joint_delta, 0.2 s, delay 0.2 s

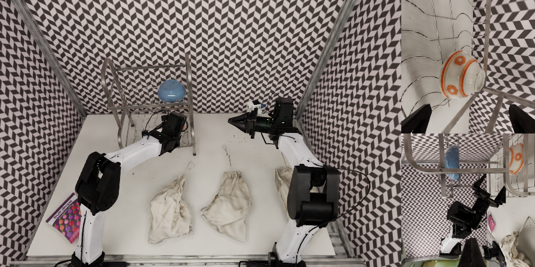R joints -3 103 79 -1 -75 65, 445 -167 278, 29 95 -12, -4 -11 -99, 0. L joints -33 123 96 -15 -34 -113, 531 79 141, 81 14 -56, 56 4 83, 89. Camera -112 -52 889, 63 0 -78, -1 -100 -1

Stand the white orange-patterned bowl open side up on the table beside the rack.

R499496510488481507500 L518568567505537502501
